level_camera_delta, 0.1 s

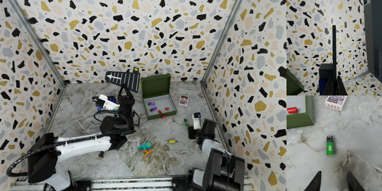R 306 827 425, -4 71 71, 100 0 6, 43. L -84 463 433, -11 -31 94, 25 -93 -27, 5. Camera 884, 0 77 64, 100 0 0

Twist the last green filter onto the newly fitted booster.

R493502497515496502501 L500500500500500500495
